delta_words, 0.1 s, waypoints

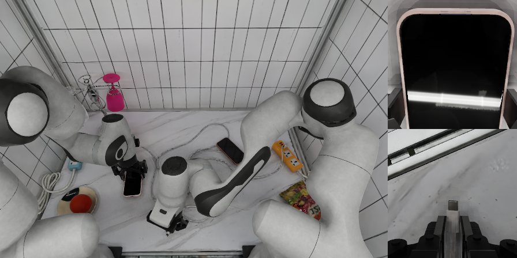R -95 846 224, -11 96 -24, -92 -1 40, 11. L -271 872 440, 3 98 -18, 100 -1 8, 72. Camera 892, -1 78 63, 100 1 0

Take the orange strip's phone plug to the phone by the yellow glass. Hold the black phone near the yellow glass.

R right 13 up 16 away 8 tipnear 1 cw 6 tipright 2 close 10 L right 5 up 34 away 5 ccw 2 tipleft 1 close 40
